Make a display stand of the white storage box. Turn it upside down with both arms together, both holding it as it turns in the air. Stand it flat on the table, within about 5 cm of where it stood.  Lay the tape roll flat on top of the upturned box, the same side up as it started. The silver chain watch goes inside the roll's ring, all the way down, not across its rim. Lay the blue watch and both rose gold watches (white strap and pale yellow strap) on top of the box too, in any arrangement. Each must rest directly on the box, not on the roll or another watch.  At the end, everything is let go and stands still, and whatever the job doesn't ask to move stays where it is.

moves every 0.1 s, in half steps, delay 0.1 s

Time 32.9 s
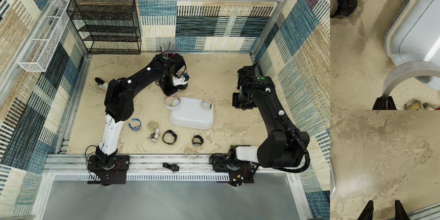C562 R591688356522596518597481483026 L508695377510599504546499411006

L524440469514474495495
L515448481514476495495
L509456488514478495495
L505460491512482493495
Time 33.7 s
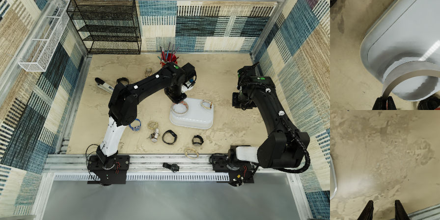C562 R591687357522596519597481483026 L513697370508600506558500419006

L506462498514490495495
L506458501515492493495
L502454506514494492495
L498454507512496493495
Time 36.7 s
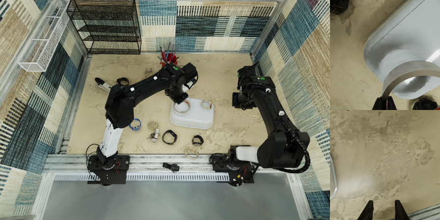C562 R591687357522596519597481483026 L513696369509599512562504422006

L506542501
L510524507
L510514507
L508508504
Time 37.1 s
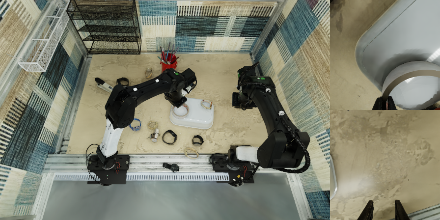C562 R591687357522596519597481483026 L514700369509599513562504422006

L504508502
L502506499
L502506499
L500506497500498500521
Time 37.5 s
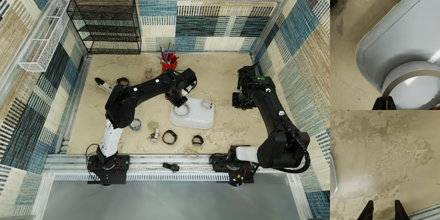C562 R591687357522596519597481483026 L514700370510599513562504422008

L500506497500498500521
L499504498498498501516
L501496502
L501484502
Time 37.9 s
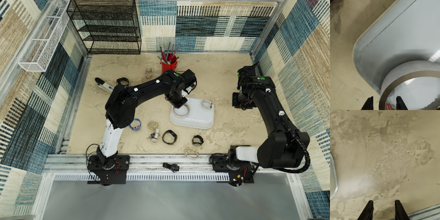C562 R591687357522596519597481483026 L514702369510599513562504422026

L501476502
L500450500
L498430497
L476412475496492501505
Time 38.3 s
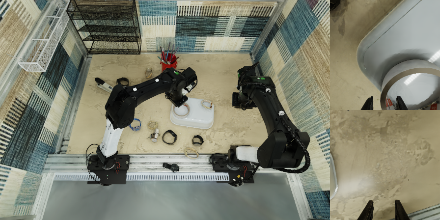C562 R591687357522596519597481483026 L515695370511598514563504422026

L452408451490486500505
L430436428486476501500
L423446420486470495500
L422464418484466492500
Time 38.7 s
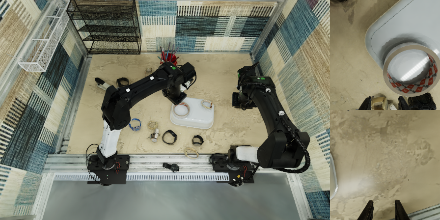C562 R591687357522596519597481483026 L506686362509599511571501430031

L430486422484464489500
L437500428483462488500
L447506437487464487500
L456512446489462483500
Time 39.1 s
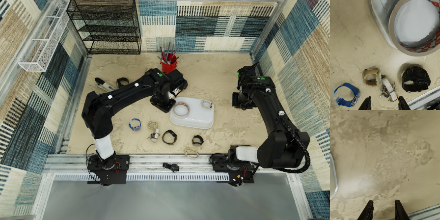C562 R591687357522596519597481483026 L495688351509599505581496442031

L459522450490460480500
L466524458491462482500
L468528462491460479500
L471532462493458478500
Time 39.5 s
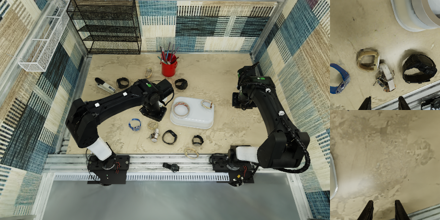C562 R591687357522596519597481483026 L486695341514599501591488460031

L476526468494464479500
L477524470495460476500
L483524475496460475500
L483524478496464478500
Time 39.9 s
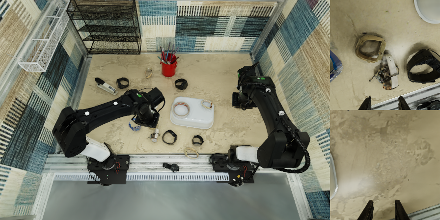C562 R591687357522596519597481483026 L480701335520598501595481476031

L489520483495466481500
L498518491497468480500
L497520492497470482500
L498516494498474484500
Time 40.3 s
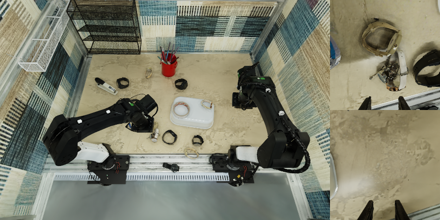C562 R591687357522596519597481483026 L476707331526597502596474493031

L502506499499480486500
L503504500499482486500
L503504500499480486500
L502508499499480486500
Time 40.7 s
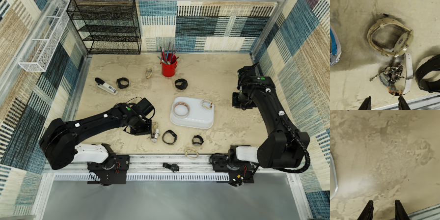C562 R591687357522596519597481483026 L476709331529595504596470501031

L502508499499478486500
L503508500499478486500
L504502502500484487500
L505498504501490489500
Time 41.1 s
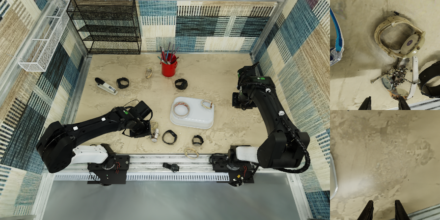C562 R591687357522596519597481483026 L475712330533594506594467511031

L506494505501494492500
L505492504501496494500
L502494503
L501494502
